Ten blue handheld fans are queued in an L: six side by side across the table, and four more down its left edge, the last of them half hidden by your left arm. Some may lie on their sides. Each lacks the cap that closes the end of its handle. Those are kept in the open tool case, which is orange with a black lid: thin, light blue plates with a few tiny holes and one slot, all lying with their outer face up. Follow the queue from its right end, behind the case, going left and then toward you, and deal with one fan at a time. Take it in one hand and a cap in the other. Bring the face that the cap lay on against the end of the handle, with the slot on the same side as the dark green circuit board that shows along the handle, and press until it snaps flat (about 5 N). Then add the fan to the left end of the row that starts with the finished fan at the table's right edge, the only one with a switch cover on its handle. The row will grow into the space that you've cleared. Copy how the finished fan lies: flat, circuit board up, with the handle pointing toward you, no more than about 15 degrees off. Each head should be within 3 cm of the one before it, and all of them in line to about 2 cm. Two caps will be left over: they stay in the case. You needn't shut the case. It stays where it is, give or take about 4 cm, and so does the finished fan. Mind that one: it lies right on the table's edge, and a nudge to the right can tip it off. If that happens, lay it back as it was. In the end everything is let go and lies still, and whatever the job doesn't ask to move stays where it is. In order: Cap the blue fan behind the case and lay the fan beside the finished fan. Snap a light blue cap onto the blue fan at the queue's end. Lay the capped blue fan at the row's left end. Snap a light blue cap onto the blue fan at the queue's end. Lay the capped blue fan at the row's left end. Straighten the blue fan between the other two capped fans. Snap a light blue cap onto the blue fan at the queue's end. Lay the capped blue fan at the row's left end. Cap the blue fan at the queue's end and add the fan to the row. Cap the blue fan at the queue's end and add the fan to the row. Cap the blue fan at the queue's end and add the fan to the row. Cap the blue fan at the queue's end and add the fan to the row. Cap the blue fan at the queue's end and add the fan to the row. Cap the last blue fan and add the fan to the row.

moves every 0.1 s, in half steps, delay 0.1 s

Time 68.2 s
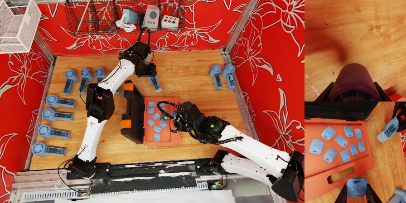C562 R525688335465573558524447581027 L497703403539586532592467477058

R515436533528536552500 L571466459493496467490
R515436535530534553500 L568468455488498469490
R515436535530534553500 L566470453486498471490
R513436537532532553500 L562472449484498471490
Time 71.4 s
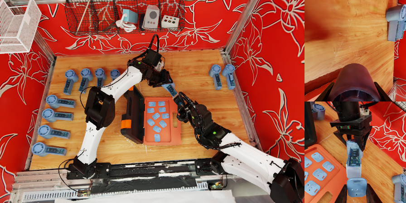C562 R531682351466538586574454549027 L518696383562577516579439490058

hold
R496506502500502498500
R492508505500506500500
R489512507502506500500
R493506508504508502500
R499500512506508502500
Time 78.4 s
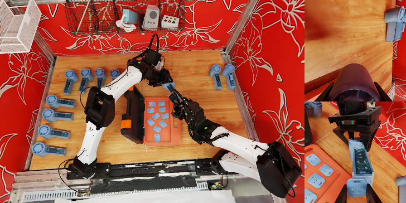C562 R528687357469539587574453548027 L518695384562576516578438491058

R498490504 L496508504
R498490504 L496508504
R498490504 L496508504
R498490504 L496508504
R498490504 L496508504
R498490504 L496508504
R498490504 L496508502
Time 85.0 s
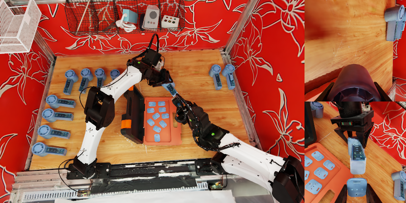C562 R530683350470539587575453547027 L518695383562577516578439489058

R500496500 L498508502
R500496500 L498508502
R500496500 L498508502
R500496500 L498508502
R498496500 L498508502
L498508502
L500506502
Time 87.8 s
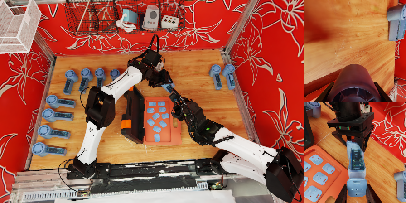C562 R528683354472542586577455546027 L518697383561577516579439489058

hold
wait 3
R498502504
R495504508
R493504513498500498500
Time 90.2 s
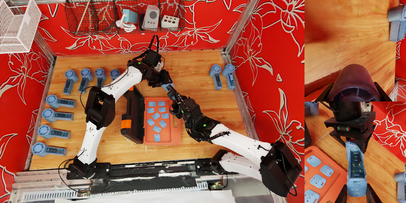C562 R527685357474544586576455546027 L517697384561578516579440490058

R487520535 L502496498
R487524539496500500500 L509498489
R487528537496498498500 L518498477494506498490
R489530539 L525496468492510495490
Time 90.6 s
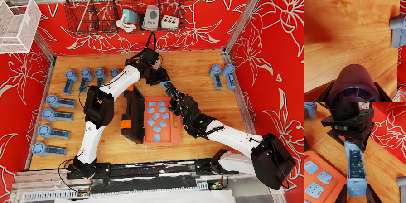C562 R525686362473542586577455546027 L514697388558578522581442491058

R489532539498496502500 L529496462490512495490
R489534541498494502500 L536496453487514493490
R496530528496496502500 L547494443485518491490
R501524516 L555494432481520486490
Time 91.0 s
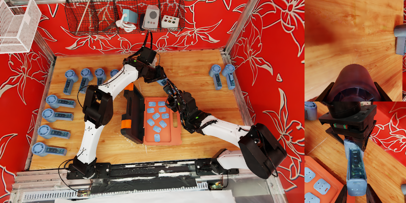C562 R522689368469541586576456548027 L509698393554579529584446493058

R506522506492502497500 L564494425479524484490
R508522507492502497500 L566494423477524484490
R508522507492502497500 L564494421477524484490
R508522505492502497500 L564496421477524484490
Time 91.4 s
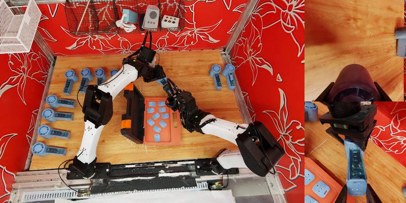C562 R521689368468540586575456549027 L509697394553579530584446493058

R511514493494504498500 L564496421477524484490
R516508479494506498500 L564496421477524484490
R521502468494506498500 L564496421477524484490
R525498462494508498500 L562496423477524486490
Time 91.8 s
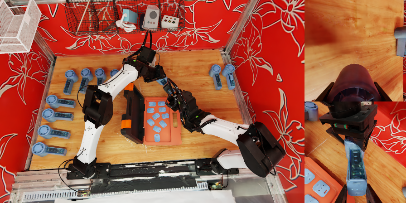C562 R522688368468541586575456549027 L510697393554579529583445492058

R520500470496508500500 L554496430479520488490
R516502471496506500500 L541500441483516491490
R512504473496504500500 L534504449483514493490
R512504473494504502500 L530506452484512495490
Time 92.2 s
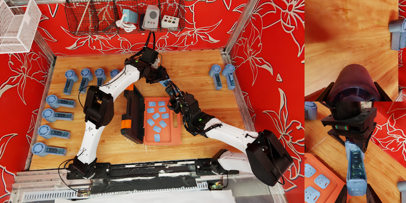C562 R524686364471541587576454547027 L514696390558578524581442490058

R510504475 L523506458486510495490
R508506481 L519506467488508497490
R506504480 L514506471490506497490
R506502480 L512506475492506497490
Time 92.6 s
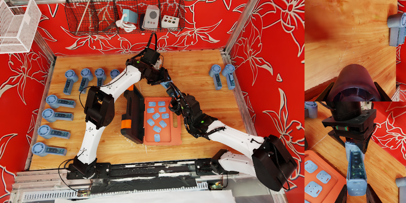C562 R526685361472542586576455547027 L516696387560577520580441490058

R506502480 L510504479492506497490
R505502482 L507506483494504500490
R501504486 L503506488494504500490
R501504490 L501504492
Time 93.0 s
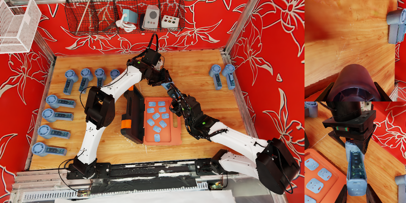C562 R526685359473543586576455546027 L517696385561577518579440490058

R499504492 L500504494
R499504492 L500502496
R501504492 L500502496
R501504492
R501504492
R500504494
R500506494
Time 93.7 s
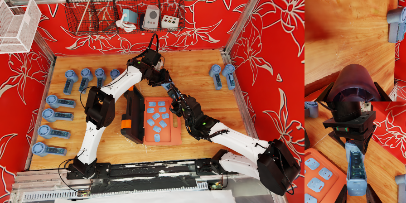C562 R526685359472543586576455547027 L517696384561577517579440490058

R500506496
R500506498
R500506500 L502500504
R502504500 L502500504
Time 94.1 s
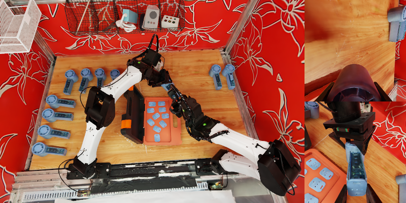C562 R526685358472542586577456547027 L517697384561578516579440490058

R502504500
R502504500
R502504500
R500504500
R500504500
R500504500
R502504500500500498534
R502504500500500498534
R500506498498498498522 L502502504
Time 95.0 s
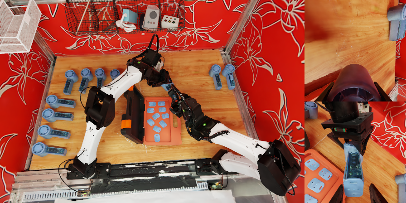C562 R527684359473541587578456545049 L517697383561578515580441489058

R492512493496494498500 L508496507502494496490
R492512493496494498500 L509496509502494496490
R492512493496494498500 L509496509502494496490
R490516503485500491500 L510496507502494496490
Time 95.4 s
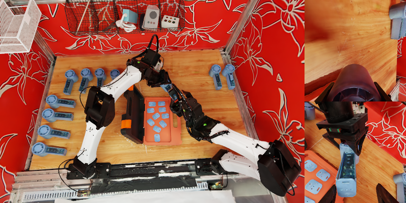C562 R528684359474540588578456544060 L516697383560579514580441488058

R487520513475506486500 L507496509502494496490
R484524523467510481500 L508496507500494496490
R484522527464514479500 L510498503500494498490
R494526520462516477500 L483506535510484507490
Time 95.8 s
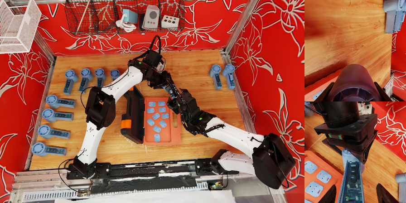C562 R525685363478549584578457546060 L522696377566575506575435487058

R503520516462520475500 L457510565515476513490
R510520505470516480500 L448512574519474516490
R517520491479510482500 L459512559517480515490
R521518484487506485460 L475514538517486515490
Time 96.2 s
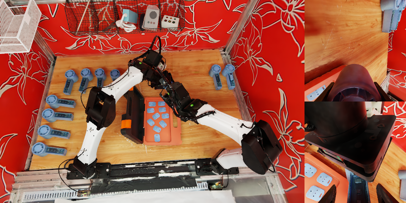C562 R522686367486561578579459546060 L520695379567574507574434490058

R519512485491504487460 L484512523513490515490
R515508489493504489460 L489512515509492513490
R509508489493500491471 L489510517509492511490
R509506489493500491471 L489508517509492511490
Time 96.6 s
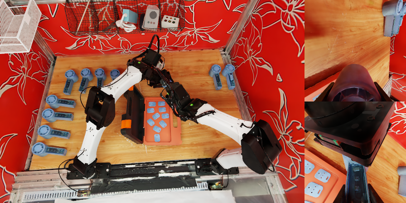C562 R523688367489563577578458546030 L519695381565575510576435489058

R507504490494500494471 L489508517507492509490
R502502494 L489506517506492506523
L486504519506492506523
L484504519506492504521
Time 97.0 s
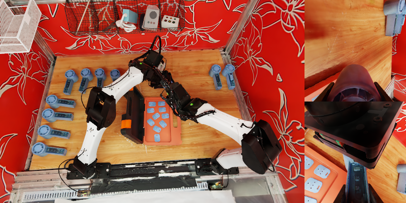C562 R524689365492566575577457547030 L520696382563577514578438489069

R498492506 L494502498
R497488510506502504490 L505502482492506497500
R497488510506502504490 L510496477492508495500
R497488510506502504490 L512494479492508495500
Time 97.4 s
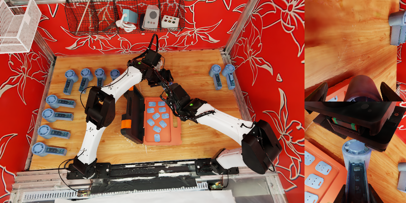C562 R525690364492568573576457548030 L517697386559578520580441490080

R507502515508500505490 L490472473494508498500
R517516517508500505490 L468452471494508500500
R519522516506498502490 L464448475498506500500
R533530519504502504490 L450444502510506505500
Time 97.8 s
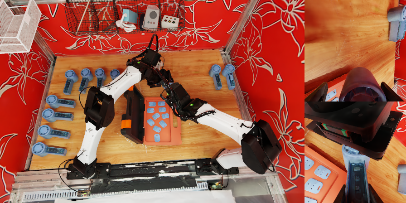C562 R525689366491565576578457546030 L516694383561578516579440490080

R538528525505504508490 L442452528519506510500
R540528527507506513490 L441462539525506514500
R544522532507508515490 L434470553529506520500
R543514535509510517490 L429476559532506525500
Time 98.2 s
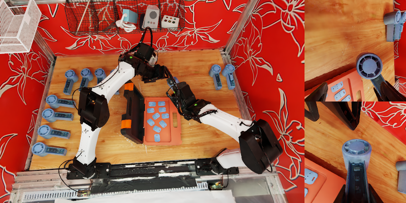C562 R532692371493562578582459540030 L508687386559578520581443485080

R541508537511512519490 L427480562532506527500
R543510537512512521490 L420506554524506532500
R543514535512512523490 L412526545513506535500
R544512534512512523490 L413544537507506537500
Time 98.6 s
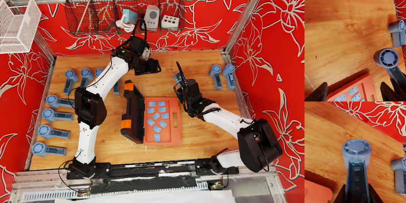C562 R540691377495556583589465529030 L498682394552580531585454476080

R541508535514510527490 L410562527499506536500
R541504535518508529490 L406578517493504538500
R541504535520508530490 L409580511489504537500
R540504533522504532490 L405574509489504535500
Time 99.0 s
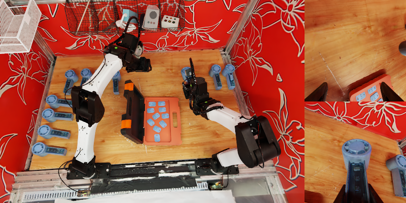C562 R549691384497549587595474519030 L485685398541585532591466474080

R534500533523502534490 L403570506489504535500
R538502533525500534490 L399560508491502533500
R538504531526498532490 L395554510493500534500
R538506529526496530490 L397552508493498534500
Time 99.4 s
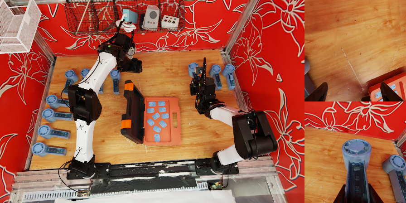C562 R557692390496540592599486510030 L472689400530590531594478474080

R534512523524494524490 L397544510496498532500
R531516518521494520490 L399532512499498532500
R527520512517494515490 L403524514502498528500
R516512505513494511490 L425518510502498524500
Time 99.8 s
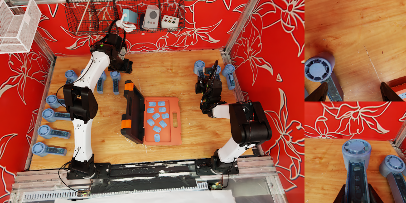C562 R566696395495531595600496507030 L457693402518593532597489477080

R506516498510494507490 L437512515505498518500
R500520494506494504490 L448506518507498515500
R501530492 L452504520509498513500
R503534488 L454502520509496513500
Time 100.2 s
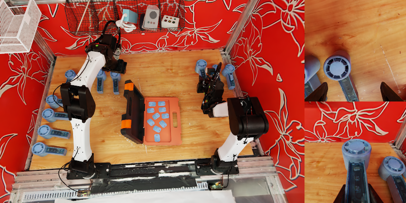C562 R568697397494527596600499507030 L449695404511594533597496478080

R503532488 L460500519509498511500
R503526488500498502490 L467496517509498511500
R501522488 L473496512507498509500
R501522486498498500490 L479500506504498506500
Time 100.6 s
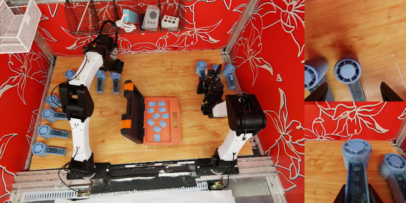C562 R568700397494526596600500507030 L445696406508593535598500479080

R501524486 L484506503502500506500
R499530484494496500490 L486510501502500506500
R499530484494496500490 L486510501500500506500
R499526484494496500490 L486506501
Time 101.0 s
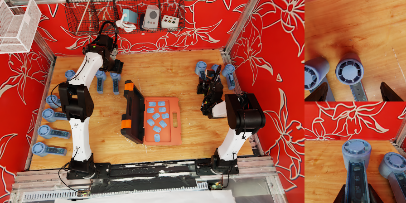C562 R568701397494526596600500507030 L444697406507593535598500479080

R501524484 L486500503
R501522484 L486500503
R501522484 L486500503
R499522484 L486498503
R499518488 L488500503
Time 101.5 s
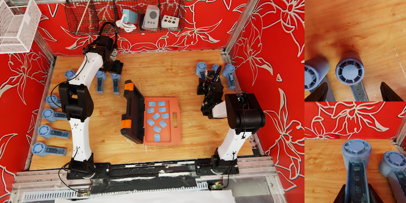C562 R569702396494527596600500507030 L443698406506594535598501479080

R496510494 L492498503
hold
hold
hold
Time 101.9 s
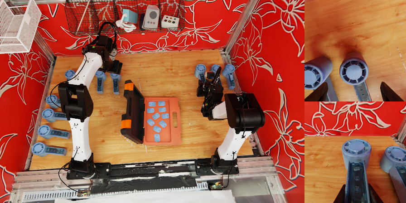C562 R568704395492529595600501508030 L442697406505593535598503480080

hold
hold
hold
R522506504502508500490
R544510507506514500490
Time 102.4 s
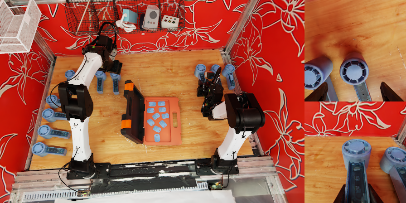C562 R568704395492528596600500508030 L442697406505593535598503480080

R542508507504512500490
R528516504504508500490
R510518505504504500490
R504522504
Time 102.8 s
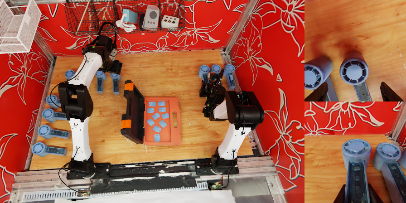C562 R574708396497528596600500504030 L442697406505593535598503480080

R502524502
R502512502
R502508504
R502508502
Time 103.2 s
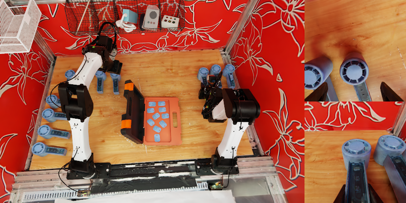C562 R574713395497529596600500504030 L442697406505593535598503480080

R502508502
R502510502
R502510502
R502512500498502502490
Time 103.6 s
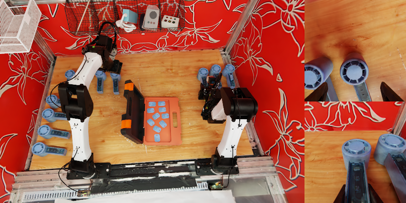C562 R574714396497526596600500504030 L442697407505593536598503480080

R502516500
R502516500494502502490
R502516500494502502490
R502514500494502502490
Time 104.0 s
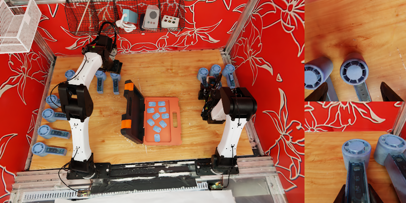C562 R574714396497525597600500504030 L442697407505593536598503480080

R502516500494502502490
R502516500494502502490
R500514500494502502490
R502514500494502502490
R502514500494502502490
R502514498494502502490
R502514498494502502490
R502514496494502500490
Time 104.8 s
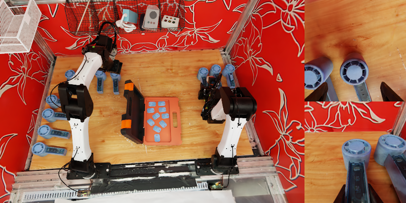C562 R574714396497525597600500503030 L442697407505593536598503480080

R502514496494502500490
R502514496
R500514496
R500512496494500500523
R500512494494500500523
R500510496496500500521
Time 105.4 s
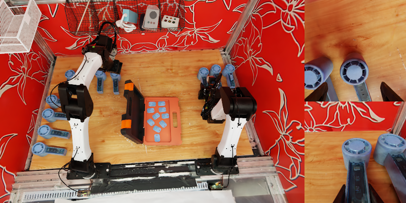C562 R574716396498528596600500502040 L442697407505593536598503480080

R498486502506498500500
R498476504510498499500
R498476504510498499500
R498476504510498501500
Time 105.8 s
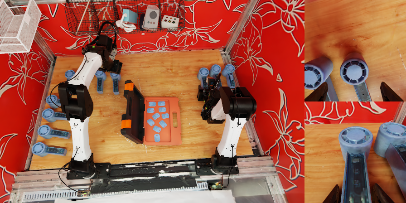C562 R575719395498532595600501502051 L442697406505593535598503480080

R498460504506498500500
R498446502502498502500
R498432500498500502500
R498428498496500502500
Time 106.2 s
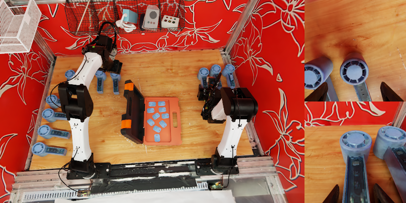C562 R575715395498531595600500502051 L442697406505593535598503480080

R481452484481500511500
R462476473468500520500
R439490465460498525500
R427496460458500529500
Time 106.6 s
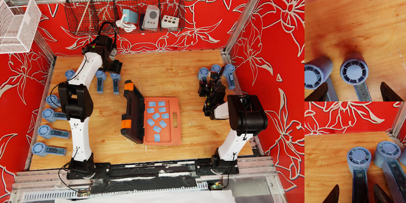C562 R571705393496535594600505503051 L442697406505593535598503480080

R425504456454502528488
R430506452452504526488
R434510447452506522493
R436508443452508520500
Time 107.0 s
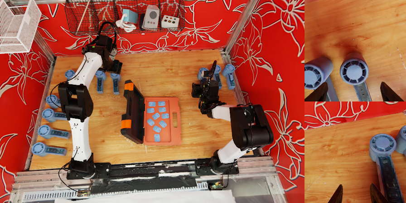C562 R558704387488551585598518503040 L442697406505593535598503480080

R439508437453508516500
R441506435453508512500
R443502431453508508500
R444500427454506504500
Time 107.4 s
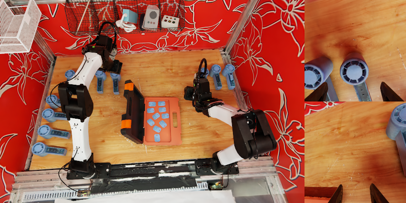C562 R546705379483568572597526498040 L442697406505593535598503480080

R449498428458506503500
R454498424458506499500
R454496422460504497500
R458494424462504495500
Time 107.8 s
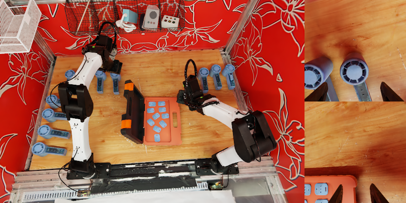C562 R536707369481581556596527493040 L442697406505593535598503480080

R458492422464502493500
R460496419463502491500
R462498421465500489500
R464502417465498487500
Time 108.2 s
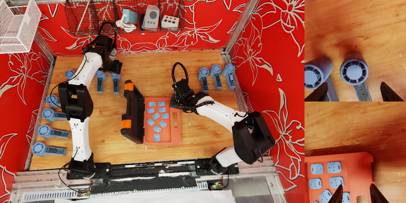C562 R526705358481589542597524492040 L442697406505593535598503480080

R467506413465498485500
R469504415465496483500
R467502415467496483500
R469500413467494483500
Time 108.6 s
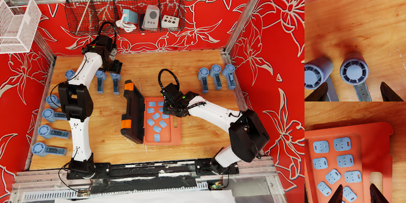C562 R518706347485595528598518494040 L442697406505593535598503480080

R471500411469494484500
R473500408471492482500
R475500406471492482500
R479500408473492482500
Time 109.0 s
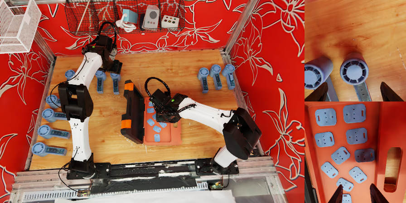C562 R511707335489598516599511498040 L442697406505593535598503480080

R480504418477492484500
R484506428481492486500
R487506439483494487500
R490502451487494489500
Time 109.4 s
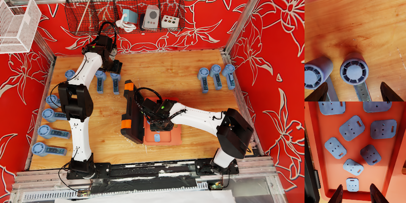C562 R505709324493600507600506504040 L442697406505593535598503480080

R491498459489496491500
R497496468491498491500
R504500474491498491500
R508504479493500491500
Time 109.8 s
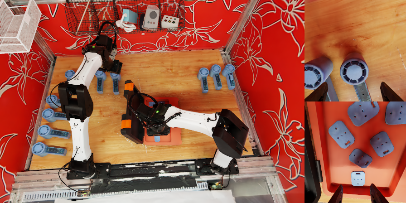C562 R502710319495600504600505507040 L442697406505593535598503480080

R512508481493500491500
R512512481493498489500
R514516479493498489500
R516514481493498489500
